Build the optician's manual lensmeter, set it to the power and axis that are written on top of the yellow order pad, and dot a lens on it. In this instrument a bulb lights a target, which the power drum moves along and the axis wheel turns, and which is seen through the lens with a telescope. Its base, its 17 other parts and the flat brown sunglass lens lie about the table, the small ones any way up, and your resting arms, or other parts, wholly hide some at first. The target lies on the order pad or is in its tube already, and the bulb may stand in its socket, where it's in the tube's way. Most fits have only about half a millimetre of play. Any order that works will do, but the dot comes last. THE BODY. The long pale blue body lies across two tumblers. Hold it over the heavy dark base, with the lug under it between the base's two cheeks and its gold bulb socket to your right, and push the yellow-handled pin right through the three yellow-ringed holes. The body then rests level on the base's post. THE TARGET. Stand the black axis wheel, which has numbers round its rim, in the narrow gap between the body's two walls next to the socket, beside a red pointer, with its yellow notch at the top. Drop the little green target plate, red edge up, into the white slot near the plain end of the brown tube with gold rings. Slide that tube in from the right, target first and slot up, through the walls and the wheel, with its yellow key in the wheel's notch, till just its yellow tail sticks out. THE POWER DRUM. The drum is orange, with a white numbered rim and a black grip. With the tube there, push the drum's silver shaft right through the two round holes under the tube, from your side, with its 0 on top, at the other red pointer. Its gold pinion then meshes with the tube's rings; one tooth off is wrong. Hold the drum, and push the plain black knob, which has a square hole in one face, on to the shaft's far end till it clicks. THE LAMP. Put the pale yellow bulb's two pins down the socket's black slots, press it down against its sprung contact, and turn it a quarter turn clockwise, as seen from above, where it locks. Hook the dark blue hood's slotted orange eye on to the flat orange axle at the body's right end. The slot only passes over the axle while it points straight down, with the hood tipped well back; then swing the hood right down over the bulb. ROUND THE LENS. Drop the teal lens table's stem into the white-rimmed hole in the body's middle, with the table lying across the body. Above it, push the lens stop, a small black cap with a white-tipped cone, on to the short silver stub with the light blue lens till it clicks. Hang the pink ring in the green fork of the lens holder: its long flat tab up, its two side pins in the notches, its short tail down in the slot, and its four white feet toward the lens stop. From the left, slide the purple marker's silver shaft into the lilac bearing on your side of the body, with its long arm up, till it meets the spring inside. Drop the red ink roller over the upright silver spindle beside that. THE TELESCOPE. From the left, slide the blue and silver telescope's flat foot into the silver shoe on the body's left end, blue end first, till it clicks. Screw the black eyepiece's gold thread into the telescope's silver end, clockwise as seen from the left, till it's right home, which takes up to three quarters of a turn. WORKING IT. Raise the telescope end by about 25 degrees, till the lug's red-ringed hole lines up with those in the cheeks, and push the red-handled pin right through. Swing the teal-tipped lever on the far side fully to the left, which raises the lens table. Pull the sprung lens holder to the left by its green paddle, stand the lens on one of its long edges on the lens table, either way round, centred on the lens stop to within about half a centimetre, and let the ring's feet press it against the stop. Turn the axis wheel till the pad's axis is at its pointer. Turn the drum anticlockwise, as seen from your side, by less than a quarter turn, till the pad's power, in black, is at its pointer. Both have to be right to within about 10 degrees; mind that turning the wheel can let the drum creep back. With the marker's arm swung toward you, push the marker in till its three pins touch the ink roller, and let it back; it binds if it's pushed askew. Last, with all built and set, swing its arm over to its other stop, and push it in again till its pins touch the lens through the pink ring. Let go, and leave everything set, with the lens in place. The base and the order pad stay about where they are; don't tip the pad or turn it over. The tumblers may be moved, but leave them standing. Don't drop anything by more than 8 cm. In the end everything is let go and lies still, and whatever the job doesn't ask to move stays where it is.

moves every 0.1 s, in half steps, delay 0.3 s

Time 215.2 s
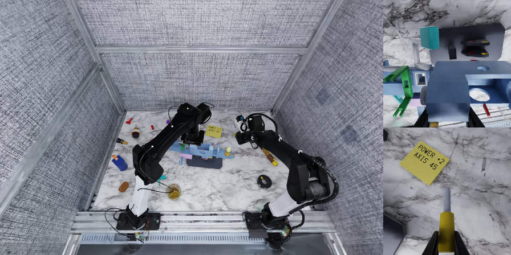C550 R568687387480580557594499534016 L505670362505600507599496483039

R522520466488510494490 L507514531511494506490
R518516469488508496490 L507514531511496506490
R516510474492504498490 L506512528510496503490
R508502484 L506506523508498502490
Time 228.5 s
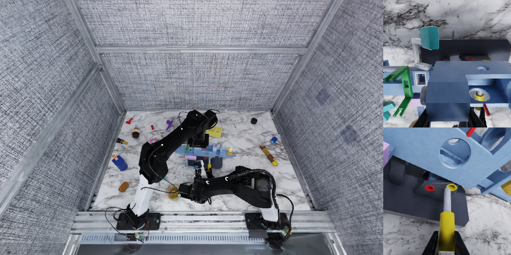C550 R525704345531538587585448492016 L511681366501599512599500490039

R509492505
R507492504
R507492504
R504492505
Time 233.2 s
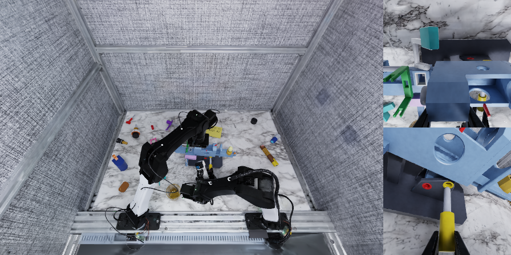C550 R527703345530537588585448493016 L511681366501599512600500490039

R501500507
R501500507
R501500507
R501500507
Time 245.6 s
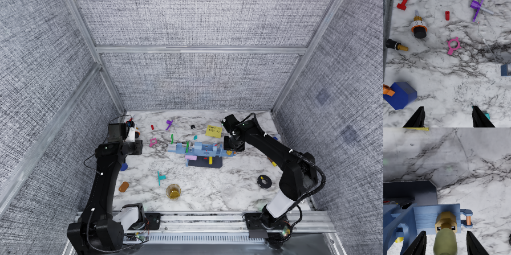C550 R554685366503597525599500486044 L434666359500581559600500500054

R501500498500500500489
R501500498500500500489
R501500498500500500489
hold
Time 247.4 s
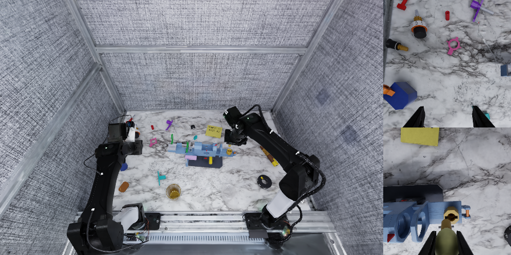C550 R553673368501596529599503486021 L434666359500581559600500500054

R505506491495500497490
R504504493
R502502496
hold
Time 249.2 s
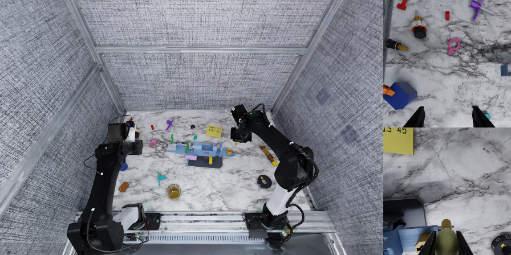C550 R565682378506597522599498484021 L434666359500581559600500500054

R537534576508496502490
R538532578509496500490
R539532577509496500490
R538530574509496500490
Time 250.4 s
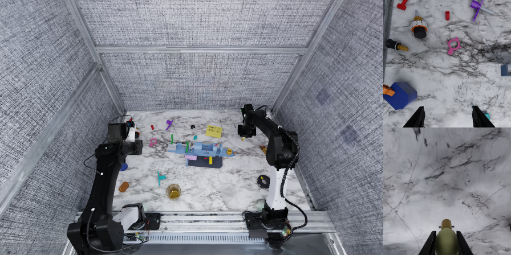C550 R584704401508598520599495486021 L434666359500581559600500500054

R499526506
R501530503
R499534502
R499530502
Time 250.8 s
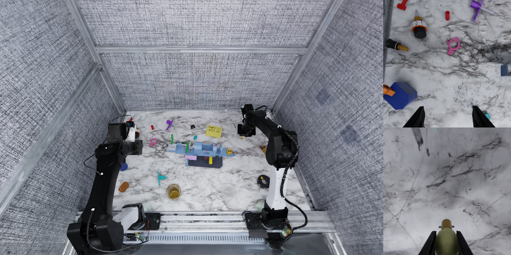C550 R584705403508597523599496486021 L434666359500581559600500500054

R500524500
R500518500
R500514500
R500514500
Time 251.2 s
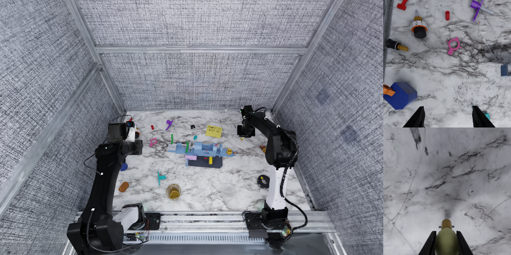C550 R584707403507597523599496486021 L434666359500581559600500500054

R500514500
R501512498
R500508500
R500504500
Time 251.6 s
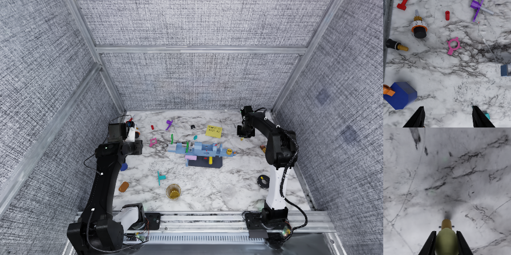C550 R584708403507597523599496486021 L434666359500581559600500500054

hold
hold
hold
hold
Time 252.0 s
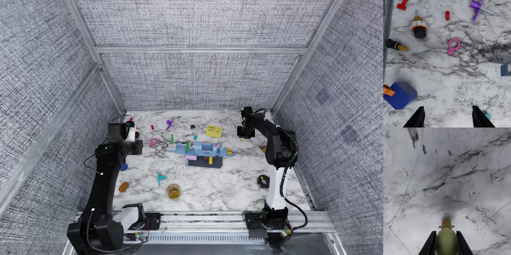C550 R584709403507597523599496486021 L434666359500581559600500500054

R501502498498500499515
R501502498498500499516
R501500498498500499512
hold
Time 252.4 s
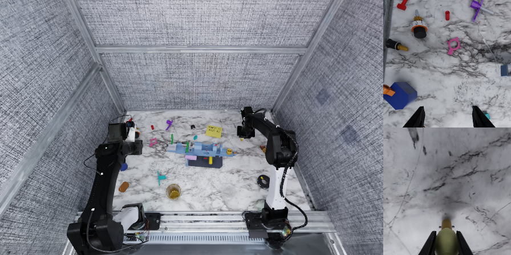C550 R584709403507597523599496486022 L434666359500581559600500500054

hold
hold
hold
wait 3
R498496504
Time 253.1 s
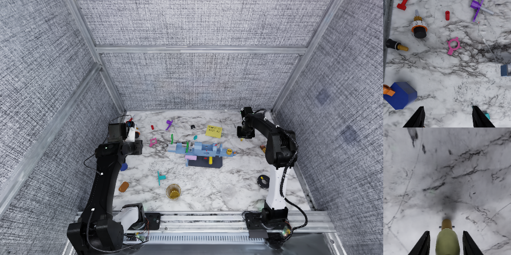C550 R584710403507597523599496486036 L434666359500581559600500500054

R498496504
R498496504
R498498504
R498498504
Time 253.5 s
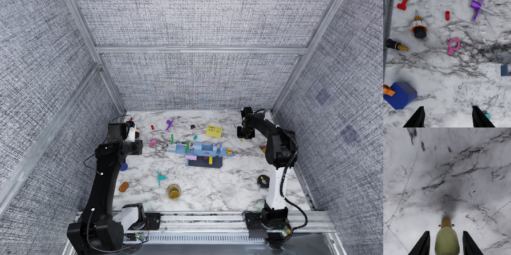C550 R584710403507597522599496486036 L434666359500581559600500500054

R498498504
hold
hold
hold
R496480495
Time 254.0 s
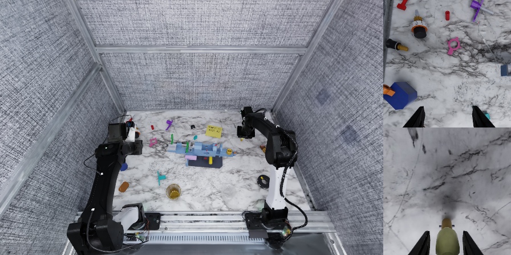C550 R584709403507597522599496486036 L434666359500581559600500500054

R492460489
R493436474
R499414459
R506422436499506502512
R516434418499510502512
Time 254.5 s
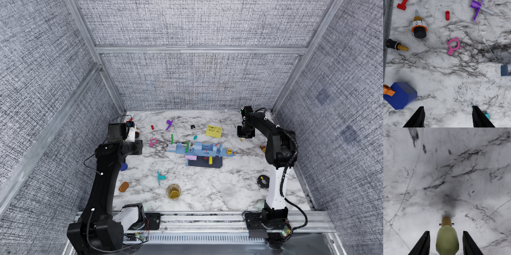C550 R584708403507597521599496486036 L434666359500581559600500500054

R525466400495514504506
R518488422494512503500
R521496425494514503510
R523494426495516504510
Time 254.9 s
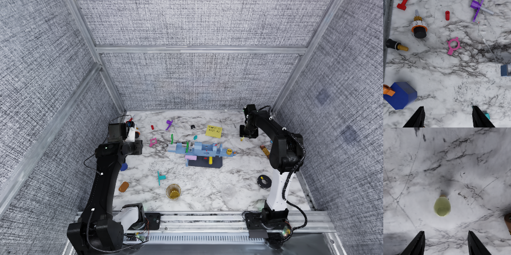C550 R585700395507598521599496485047 L434666359500581559600500500054

R526494407495518504505
R520484436501514503500
R519484438501514503510
R520492431500514504510
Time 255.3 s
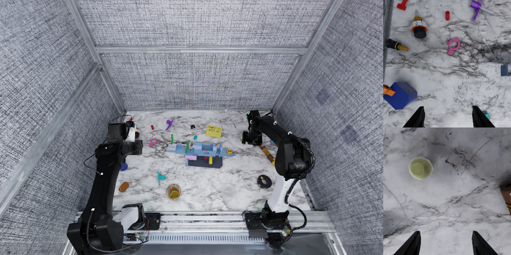C550 R588701382507599513598496480057 L434666359500581559600500500054

R525500409495516504506
R519496433498514504500
R517492437498512504510
R518498426495514504510
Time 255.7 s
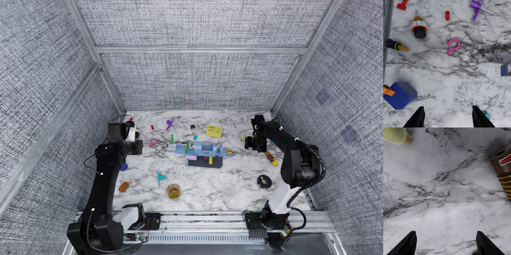C550 R591701372506599510596497474066 L434666359500581559600500500054

R524504402493516505505
R517500423495512504500
R515498424495512504510
R515504420493512505510
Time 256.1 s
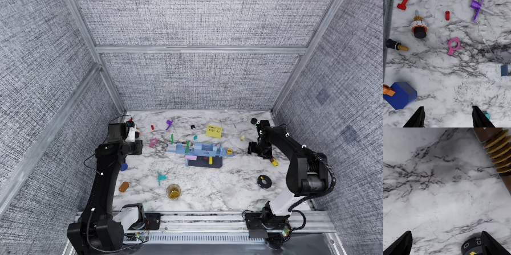C550 R594701362506600508595497468076 L434666359500581559600500500054

R518508405491514504506
R514504422491512504500
R511504431494510503510
R510506438494508503510
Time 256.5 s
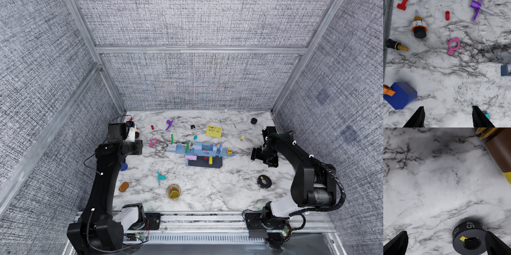C550 R597701351504600506593498462085 L434666359500581559600500500054

R509510435491508504505
R505506442492506503500
R504506450494504503500
R502506454494502503500
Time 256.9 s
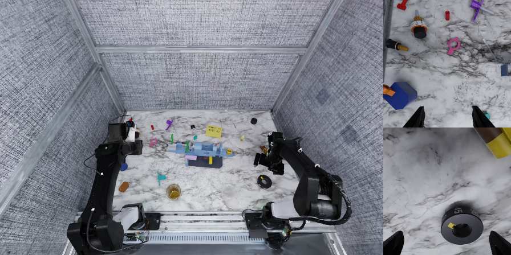C550 R600701343503600504590499457095 L434666359500581559600500500054

R501506455494502503500
R499506459494500503500
R499506459494500503500
R502506458494500503500
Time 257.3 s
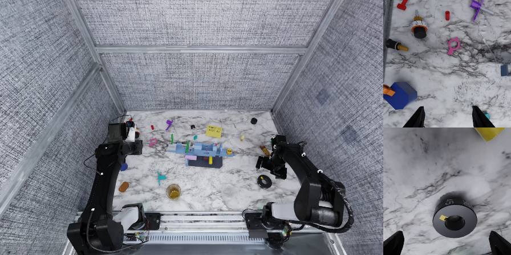C550 R601701339502600502589499454095 L434666359500581559600500500054

R499506463495500502500
R496508469495498502500
R495508475495498502500
R494508477495498502500
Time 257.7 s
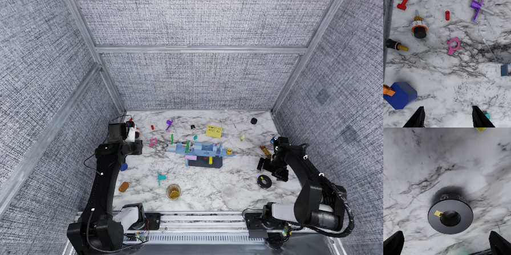C550 R602701336501600502588500453095 L434666359500581559600500500054

R494506477
R494506477
R497504480
R498502487
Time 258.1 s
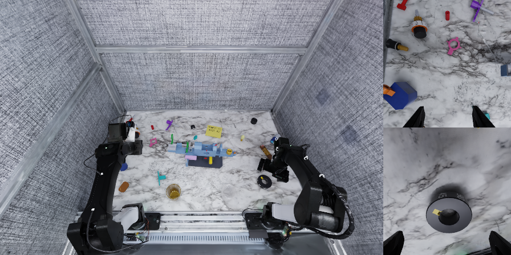C550 R602701335501600501588499453095 L434666359500581559600500500054

R498502495
hold
hold
hold
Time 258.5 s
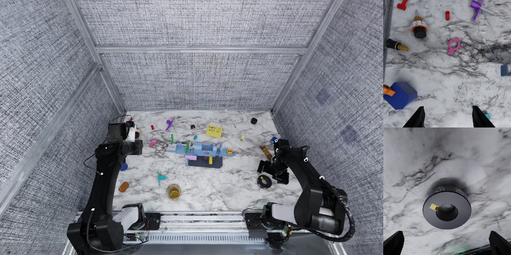C550 R601702333501600500588499453095 L434666359500581559600500500054

hold
R500522500
R500540500
R501542503
R502538513
R505532521505500498500
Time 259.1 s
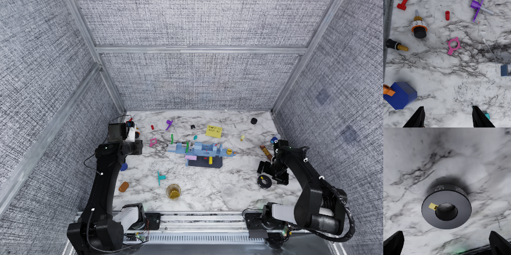C550 R601704331500600498588499453095 L434666359500581559600500500054

R503526520
R502524517
R502522517
R502518514
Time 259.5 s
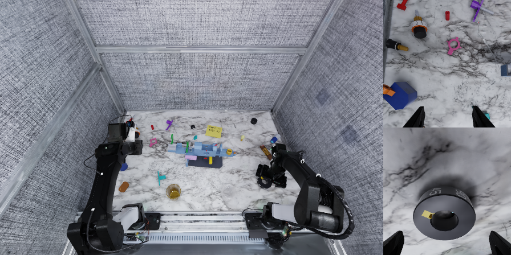C550 R601709330500600497589499453095 L434666359500581559600500500054

R502518513
R502518513
R502516510
R502518510
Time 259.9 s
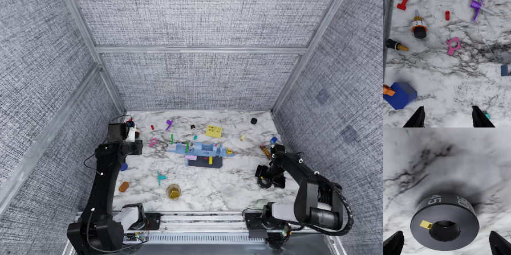C550 R601712331500600498589499454095 L434666359500581559600500500054

R501520512
R502518510
R502514510
R501508512
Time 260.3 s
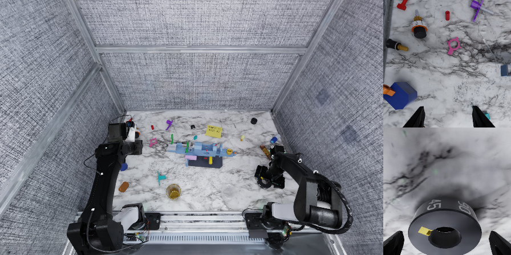C550 R601714331501600498589499454095 L434666359500581559600500500054

R502506510
R501506507
R499506506
R499504506
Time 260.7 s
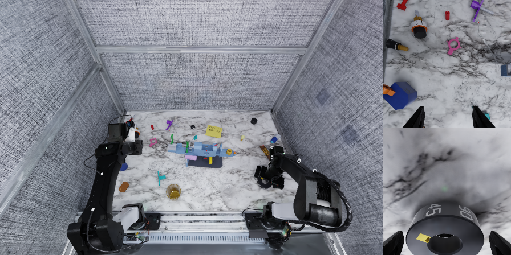C550 R601715332501600499589499454095 L434666359500581559600500500054

R500502504
hold
hold
hold
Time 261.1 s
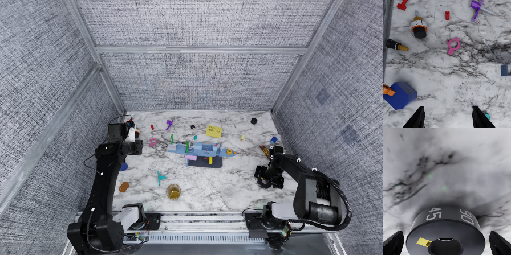C550 R601716332501600499589499454095 L434666359500581559600500500054

hold
R500500500500500500465
R500500500500500500465
R500500500500500500481
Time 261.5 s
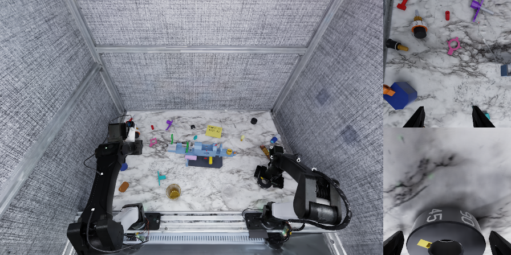C550 R601716332501600499589499454095 L434666359500581559600500500054

R500500500500500500487
R500500500500500500487
R500500500500500500487
R500484500
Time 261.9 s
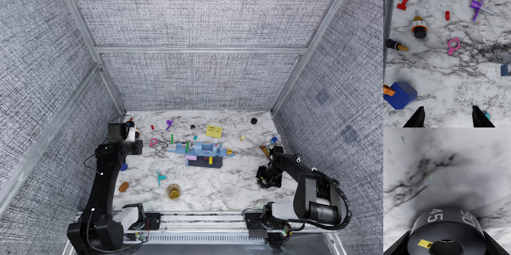C550 R601716332501600499589499454074 L434666359500581559600500500054

R500468500
R500444500
R503422504
R502434505
R499458497
R497480489
R498486490
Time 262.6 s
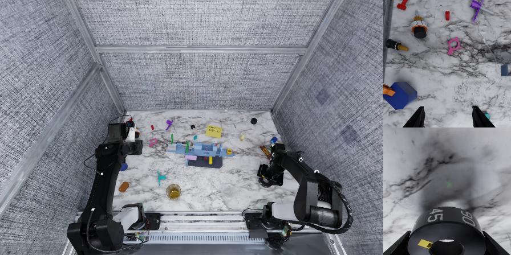C550 R602710333501600500588499453074 L434666359500581559600500500054

R501486498
R502486501
R502486505
R502488505
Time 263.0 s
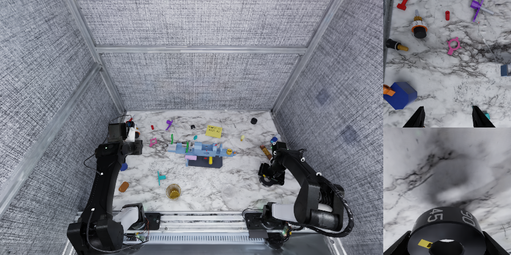C550 R601707332500600498588499453074 L434666359500581559600500500054

R502494505
hold
hold
hold
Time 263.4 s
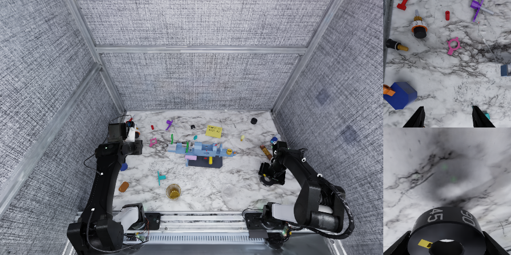C550 R601706332500600499588499453074 L434666359500581559600500500054

R481488510515500506490 L527498500502516501500
R460474520528498512490 L554496501504530502500
R427452536549498528490 L597492503505556503506
R400442545561494539490 L628488501508574502506
R382440549564490549490 L643486502511586501508
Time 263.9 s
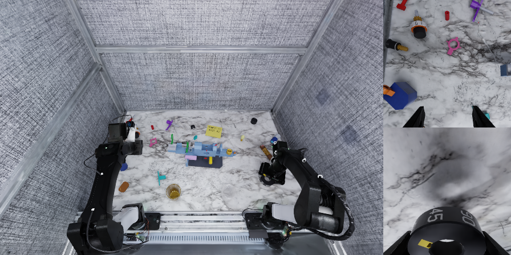C550 R601705333500600502589501454074 L435666359501581559600500498054

R376438555565486557490 L648482505513590500505
R375434561564480563490 L651478509518590500507
R374428568563476565490 L653474510522592498505
R373418571565466566490 L653472510525592495507
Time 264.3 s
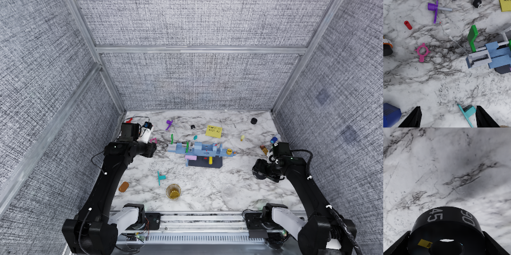C550 R588694338484594532589527463074 L454666358521580556593502463062

R370408572568460565490 L653470510529592492505
R375402570566456564490 L655468506531592489507
R377396567565452561490 L656466504532592487505
R390400560560452554490 L657464503533592484507
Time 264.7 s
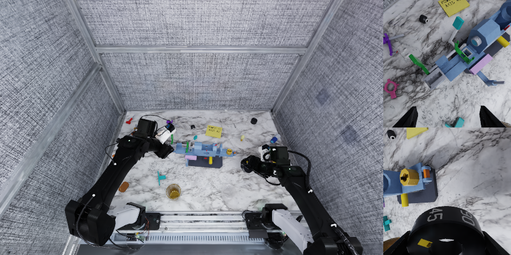C550 R571686344456574551579559484074 L476665359544578545567505426071

R402404550556454547490 L657464501534592482505
R414410539553456541490 L657466498533592479507
R422410529553456537490 L654464495534592477505
R427412523550458533490 L651466491534590473507
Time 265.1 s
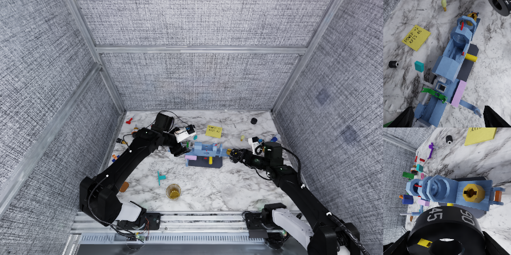C550 R555677353430547553562578513074 L499663360563572529529513405080

R432416518547458531490 L648468485531590471500
R449424512542468524490 L600474482522566475500
R468430506536478517490 L553480480514542482500
R482438500532486512490 L514488473503522490500
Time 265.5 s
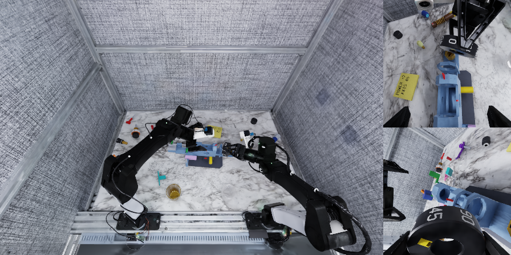C550 R544672358415529544545583532074 L523661362576564509489526404088

R487450500527490509490 L507486479499514493500
R489458499521492507490 L505488482498510495500
R491462500520494506490 L504490484497508494500
R493468501518494505490 L502492488496506495500
